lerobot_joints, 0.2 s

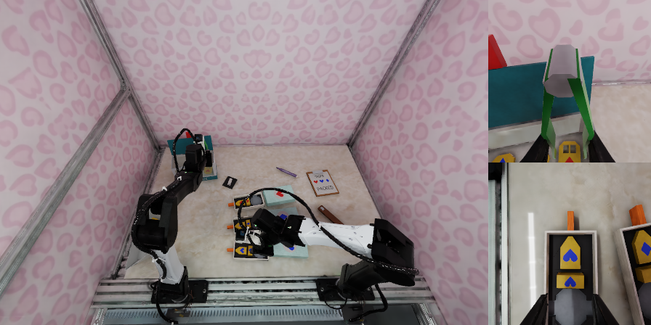R joints 62 89 55 -28 -12 -22, 139 32 77, 2 49 -87, 100 -5 0, 41. L joints -7 103 68 13 -5 -2, 539 252 186, 92 -2 -39, -2 -100 -1, 36. Camera -112 66 893, 64 0 -77, -1 -100 0
{"right_j1.pos": 62.2, "right_j2.pos": 89.1, "right_j3.pos": 54.5, "right_j4.pos": -28.1, "right_j5.pos": -11.9, "right_j6.pos": -22.2, "right_grip.pos": 44, "left_j1.pos": -7.3, "left_j2.pos": 103.4, "left_j3.pos": 67.9, "left_j4.pos": 13.5, "left_j5.pos": -5.3, "left_j6.pos": -1.5, "left_grip.pos": 39}

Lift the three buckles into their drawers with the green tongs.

{"right_j1.pos": 62.2, "right_j2.pos": 89.1, "right_j3.pos": 54.5, "right_j4.pos": -28.1, "right_j5.pos": -11.9, "right_j6.pos": -22.2, "right_grip.pos": 43, "left_j1.pos": -6.9, "left_j2.pos": 104.1, "left_j3.pos": 66.9, "left_j4.pos": 14.7, "left_j5.pos": -4.8, "left_j6.pos": -1.7, "left_grip.pos": 39}
